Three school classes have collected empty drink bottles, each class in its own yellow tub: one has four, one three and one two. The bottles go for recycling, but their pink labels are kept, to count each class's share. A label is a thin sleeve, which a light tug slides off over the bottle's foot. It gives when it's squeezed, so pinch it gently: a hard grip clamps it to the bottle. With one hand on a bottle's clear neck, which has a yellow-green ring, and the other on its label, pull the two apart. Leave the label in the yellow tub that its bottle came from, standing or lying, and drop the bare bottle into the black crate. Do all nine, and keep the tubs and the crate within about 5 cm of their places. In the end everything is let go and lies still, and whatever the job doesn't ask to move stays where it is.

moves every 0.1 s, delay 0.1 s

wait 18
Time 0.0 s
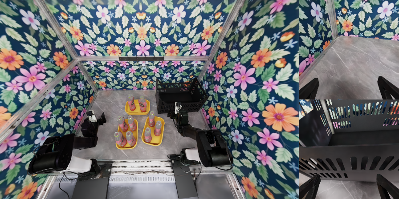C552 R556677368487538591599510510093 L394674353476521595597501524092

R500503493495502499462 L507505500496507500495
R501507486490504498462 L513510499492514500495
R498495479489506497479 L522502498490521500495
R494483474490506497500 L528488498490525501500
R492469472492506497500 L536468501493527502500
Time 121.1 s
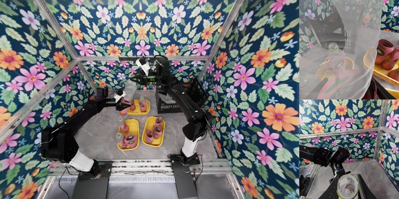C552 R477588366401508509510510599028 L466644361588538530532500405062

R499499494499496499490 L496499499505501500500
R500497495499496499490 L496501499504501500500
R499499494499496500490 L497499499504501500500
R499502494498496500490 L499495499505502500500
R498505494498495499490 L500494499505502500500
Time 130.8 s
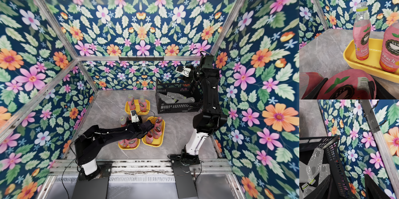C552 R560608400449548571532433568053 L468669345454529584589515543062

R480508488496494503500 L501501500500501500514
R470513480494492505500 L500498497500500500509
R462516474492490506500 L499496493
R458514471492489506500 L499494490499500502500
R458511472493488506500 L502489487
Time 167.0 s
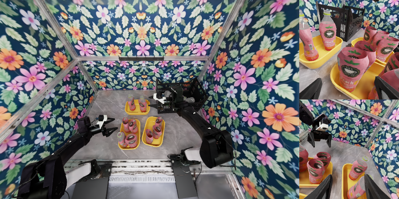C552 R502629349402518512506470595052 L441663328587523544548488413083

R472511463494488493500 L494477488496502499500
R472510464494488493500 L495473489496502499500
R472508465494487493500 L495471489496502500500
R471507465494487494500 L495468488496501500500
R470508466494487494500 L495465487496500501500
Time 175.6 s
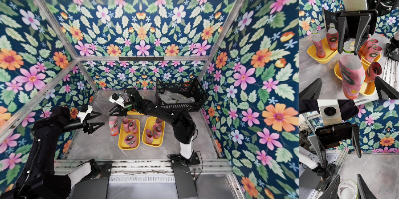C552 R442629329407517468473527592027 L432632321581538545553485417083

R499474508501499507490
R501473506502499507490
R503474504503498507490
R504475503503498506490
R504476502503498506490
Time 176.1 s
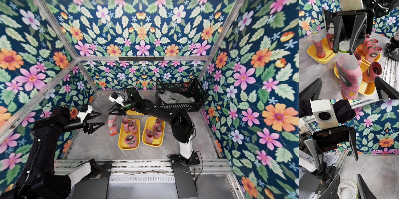C552 R440629330406515468474529592027 L432632321581538545553485417083

R504477502503498506490
R503480501503498505490
R503486500502498503490
R502492498
R501497498
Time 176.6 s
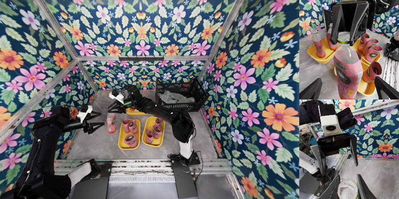C552 R441623331406511467471526592027 L432632321581538545553485417083

hold
hold
hold
L501503504501499501500
L503506508
L507510513502498501500
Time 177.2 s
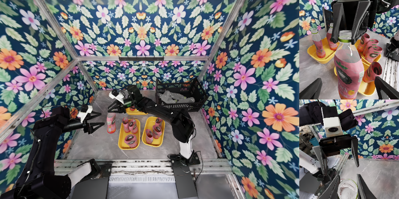C552 R441623331406511467470526592027 L432632321581538545554485417083

L512513517502498501500
L517514520502497502500
L518512524503496502500
L518509525504496503500
L517507526504496502500
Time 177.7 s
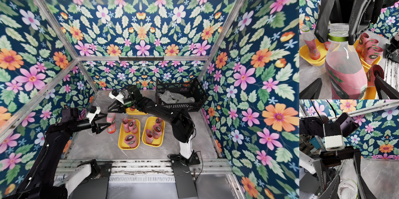C552 R441623331406511467470526592027 L440639323582538542551482416083

L513504523504496503500
L510503519504496503500
L504500515504496503495
L499499513504496502495
L497497511505497502492
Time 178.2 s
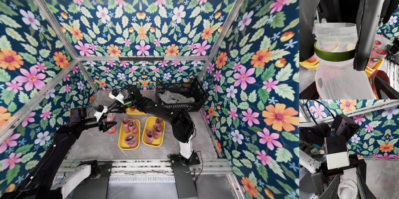C552 R441623331406511467470526592027 L446642327582538542551481416080

L497497509505497503492
L497498508504498503492
L497498507504498502492
L498497506503499502492
L498497504503499501492
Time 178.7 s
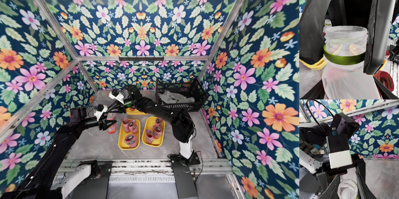C552 R441623331406511467470526592027 L446642329581538544553483417066

L499498502502500501492
R501499501 L499498502501500500492
R502497501 L498500501502500500495
R503495502 L498503500502500501495
R505490504 L497509498502500501506
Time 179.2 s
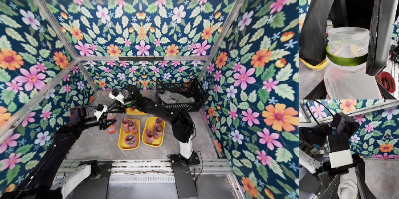C552 R441623331406511467470526592027 L445642329581538545554484417062

R506484505499500499490 L496515495
R508476507 L494521493
R509468509 L492527492
R510465511 L490532491
R510472509 L493526491
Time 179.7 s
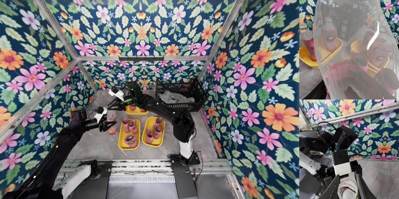C552 R442617334406512468472525593027 L444648328581538545554485417062

R508477507 L494522490
R507480505498497499490 L495520490
R504488503498497499490 L496516492
R502495502497496498490 L498513492
R500502502496496497490 L499511493
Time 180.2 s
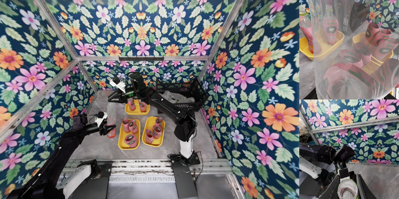C552 R446604337405510471474523594027 L441656325579539546555486418062

R499502503497496498490 L499511492
R498503503497496498490 L499511492
R496507503497496498490 L500508493499502498500
R496508503497496498490 L500507493499502498500
R496508504497496498490 L501507493499502498500
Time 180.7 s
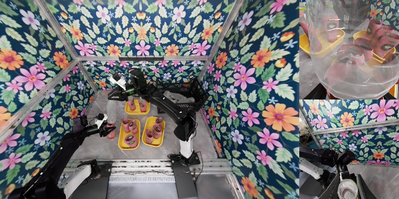C552 R448599337405510471474522594027 L440659324579540547556487418062

R496507505497496498490 L500509492499502497500
R496508505497496498490 L501508493499502497500
R496511504497496498490 L502505494499503497500
R495515504496496498490 L503502494499503497500
R494516504496496498490 L503501495499503497500
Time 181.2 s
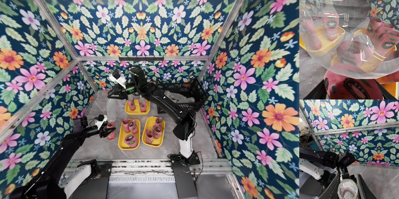C552 R448597338405510470473522594027 L440661324579540547556487418062

R494516504496496498490 L503501495499502497500
R494516504497497498490 L503501495499502497500
R495514504497498498490 L502501495498502497500
R498507502 L501501496
L501501497
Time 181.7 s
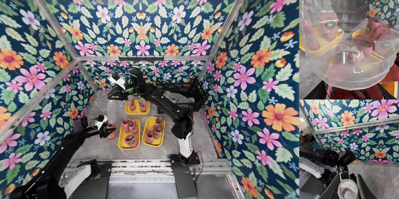C552 R446601339406511468471525592027 L440661323580539546554487417062

R501498499 L501500498
hold
hold
hold
hold
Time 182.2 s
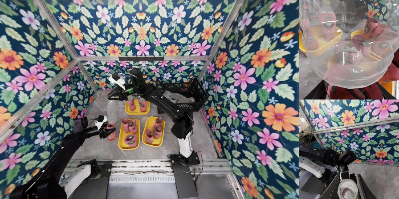C552 R446601339406511467471525592027 L440662322581538545553485417062

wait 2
R509495504502503501490 L499494499500498500500
R518491509505507501490 L499488497499496499500
R530486513507511502490 L499481495499495499500
R539480513509514503490 L498477495499493499500
R540476510511514504490 L497477497499493499500
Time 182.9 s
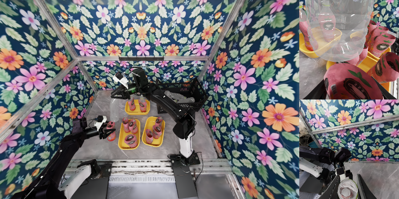C552 R452601343404512473477526594027 L441659321581537546554484418062

R539474510513515505490 L497474498499492499500
R538477512513515504490 L497472498499491500500
R539481515511516503490 L496471497499490500500
R527488512509512502490 L496479499499492501500
R527489512509512502490 L496481499498492501500
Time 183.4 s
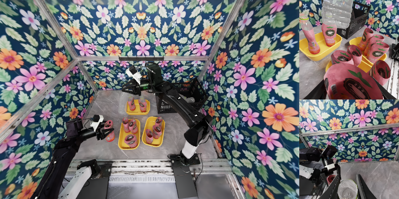C552 R468593348401510491493515599027 L441649318579535551559483421062

R530489512509513503490 L498480499498491501500
R537488514509515503490 L498475498499491501500
R529487511509512503490 L498479499500492501500
R529483510510512503490 L499482500500493501500
R531486511510512503490 L500485501499493501500
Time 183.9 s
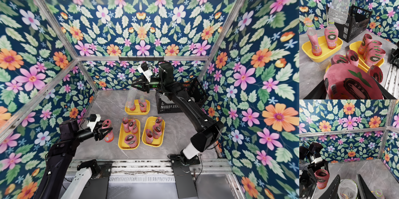C552 R480589353401508507507508599027 L442642315576534556563482424062

R538489514510514503490 L501484501500493501500
R543488517511517503490 L502483502501493501500
R543487515512517504490 L501485503501493501500
R542487514512516504490 L501486504502493501500
R542489515511516504490 L501487507502493501500
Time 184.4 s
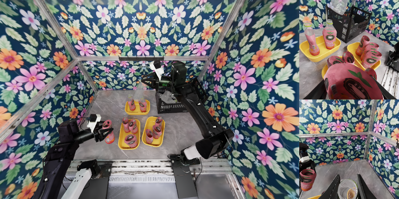C552 R496585359403503524524500597027 L444639313575535556564479426062

R542489516511516504490 L502487509504493501500
R542491516510516504490 L503487511504493501500
R543493515510516504490 L504490513505493500500
R543494515510517504490 L506494515505493499500
R543494514510517505490 L507498517505492499500
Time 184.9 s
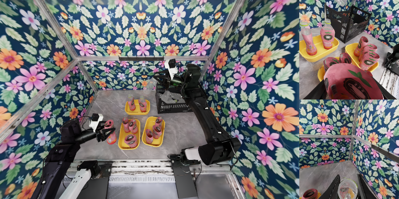C552 R514584365409496542543491590027 L448638313576535555564476427062

R543495514510517505490 L508504519505492498500
R544496515510517505490 L508505520506492498500
R544497515510517505490 L508505522507491497500
R544499514510517504490 L508504522507491497500
R544500514510518504490 L507503523508491497500
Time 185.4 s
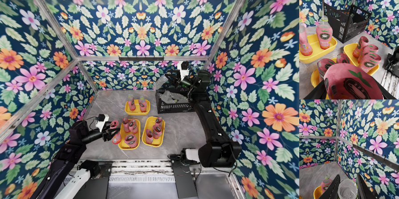C552 R531585372420488559560486579027 L454645315576534555564474428062

R544500513511518504490 L506502523508491497500
R544501512511518505490 L504501521509490496500
R544502512511518505490 L503501519510490496500
R545504513510518505490 L503500518510490495500
R545507515509518504490 L501500516510490495500
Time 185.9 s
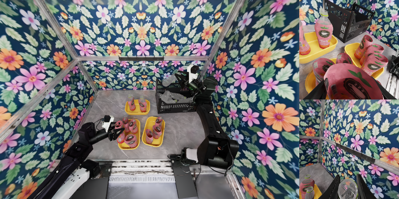C552 R548589377434480572575482564027 L458652318575533557566473430062

R545512517508519505490 L499499513510491496500
R545517519507519505490 L498499511510491496500
R533513515505515504490 L497493510510492496500
R534512514505515504490 L497496509509493497500
R534512513506515504490 L496498508508493497500
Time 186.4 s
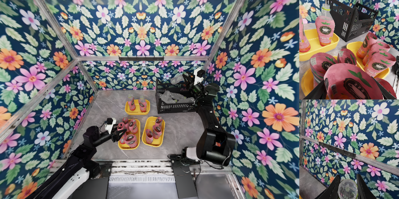C552 R563594382448473581585480548027 L459659319574531560568473432062

R537515513506515504490 L496502507507494497500
R535517514504514504490 L496501506507495497500
R530513511504513504490 L496498507507495497500
R524509507504511503490 L497494507508495497500
R521507506504510503490 L497494507507495498500
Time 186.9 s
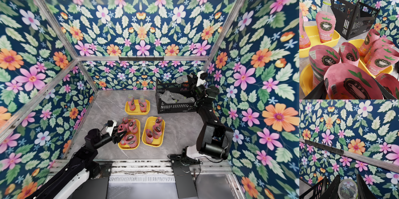C552 R573599386459469586591481536027 L459664318573530561568473432062

R519508506503509503490 L497494508507495498500
R517509506502509503490 L497494508507495498500
R516509505502508503490 L497495508507495498500
R516509505502508503490 L497495507507495498500
R517509505502508502490 L497493507507495498500
